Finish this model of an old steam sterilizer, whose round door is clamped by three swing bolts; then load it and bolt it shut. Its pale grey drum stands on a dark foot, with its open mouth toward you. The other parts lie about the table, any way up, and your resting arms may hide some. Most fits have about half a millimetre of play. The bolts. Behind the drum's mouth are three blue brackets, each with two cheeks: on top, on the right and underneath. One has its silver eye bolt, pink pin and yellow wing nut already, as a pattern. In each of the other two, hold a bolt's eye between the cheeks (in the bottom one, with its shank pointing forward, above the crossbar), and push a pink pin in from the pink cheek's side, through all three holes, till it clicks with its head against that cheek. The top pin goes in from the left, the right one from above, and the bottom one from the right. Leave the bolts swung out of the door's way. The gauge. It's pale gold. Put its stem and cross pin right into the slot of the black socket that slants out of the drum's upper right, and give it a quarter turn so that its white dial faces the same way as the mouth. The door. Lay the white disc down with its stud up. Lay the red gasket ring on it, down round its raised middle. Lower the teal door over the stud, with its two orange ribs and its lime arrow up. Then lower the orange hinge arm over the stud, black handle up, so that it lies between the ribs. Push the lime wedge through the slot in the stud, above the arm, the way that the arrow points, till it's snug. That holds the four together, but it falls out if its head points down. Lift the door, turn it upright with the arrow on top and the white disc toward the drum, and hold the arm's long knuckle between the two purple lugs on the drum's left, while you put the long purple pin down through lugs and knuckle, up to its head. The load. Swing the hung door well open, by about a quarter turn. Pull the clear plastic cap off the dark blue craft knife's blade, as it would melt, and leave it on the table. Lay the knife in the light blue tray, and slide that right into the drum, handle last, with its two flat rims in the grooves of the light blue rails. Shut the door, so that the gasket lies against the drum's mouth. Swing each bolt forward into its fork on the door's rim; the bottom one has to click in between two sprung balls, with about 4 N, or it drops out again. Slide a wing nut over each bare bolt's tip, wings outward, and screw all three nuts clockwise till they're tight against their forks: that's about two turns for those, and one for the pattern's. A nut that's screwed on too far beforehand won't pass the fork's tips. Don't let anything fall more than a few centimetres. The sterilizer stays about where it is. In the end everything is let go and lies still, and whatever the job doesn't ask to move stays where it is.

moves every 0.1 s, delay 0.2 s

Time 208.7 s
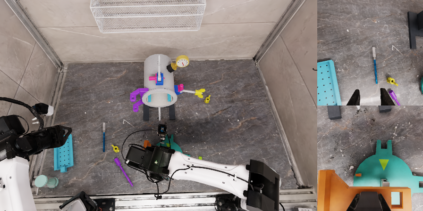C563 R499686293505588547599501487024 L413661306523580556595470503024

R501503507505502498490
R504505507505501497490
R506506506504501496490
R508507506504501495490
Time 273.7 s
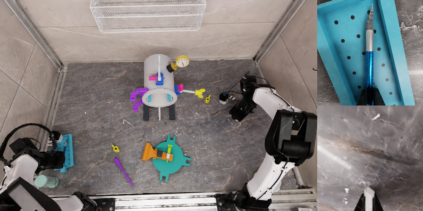C563 R593709339501600498574500567010 L390708290501597524600499499007

hold
hold
R501499500500500500515 L500500500500500500514
R501499500500500500515 L500500500500500500511
R501499500500500500512 L500500500500500500508
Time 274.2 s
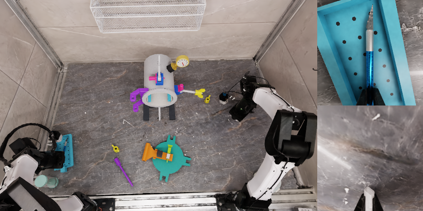C563 R593709339501600498574500567011 L389708290500597524600500499007

hold
hold
hold
R499496497498500500500 L505497495498500498500
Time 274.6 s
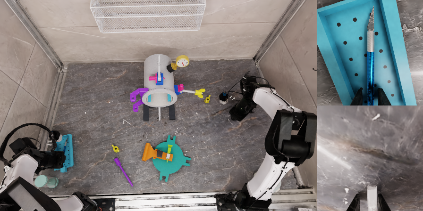C563 R593709339501600498574500567024 L389708290500597524600500499017

R498492493497500501500 L509495491496500496500
R498482496498501501500 L507484493497500497500
R497472500501502502500 L504474498500500498500
R498464503505505504500 L499464511505500501500
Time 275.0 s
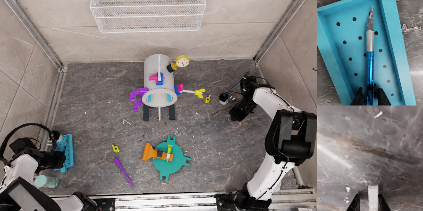C563 R593709338501600497574502567024 L390708289501597523600499499017

R498459502507508506500 L494458524510500503500
R499457497509511507500 L496459535513501503500
R500458495510513508500 L500464540515502501500
R498464493509512508500 L503470537514501501500
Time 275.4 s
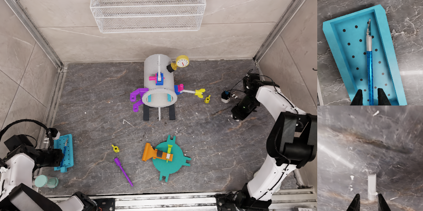C563 R593703338499600498577502564024 L390700292501597526600500498017

R498471489507511508500 L502469539515501501500
R497476487505511508500 L499467543517501503500
R497477486505511507500 L497462549519501504500
R496480490505509506500 L496468540517500504500
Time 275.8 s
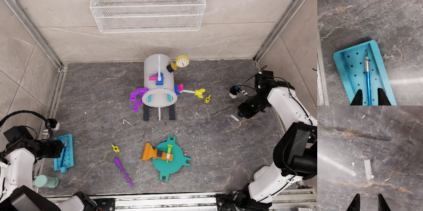C563 R595693337494600507583501556024 L391694302501593536600501495017

R496481491505507505500 L493475534518497503500
R497482492505506505500 L491482529519493503500
R497486493504505504500 L489497515518488501500
R496488495503504504500 L489510499516485500500
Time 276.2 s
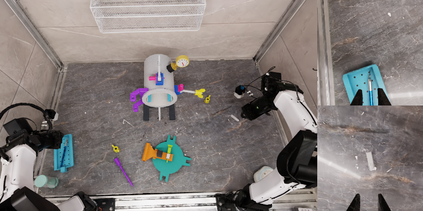C563 R596689334491599511587502549024 L391688312499588548600504495017

R495491497502503503500 L490505497513488500500
R494493498502502503500 L487500498512489501500
R494493498502502503500 L486496502513490502500
R495493498502501503500 L489495502511492502500
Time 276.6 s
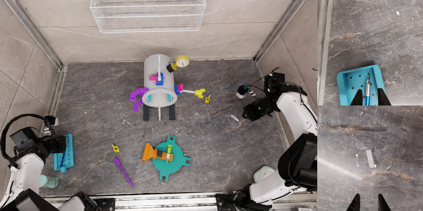C563 R597688333490599512588503547024 L391695309495584554600502507017

R495493498 L491496500510493502500
R497495499 L491494501510494503500
R498497499 L491494500510493503500
L491495500509493502500
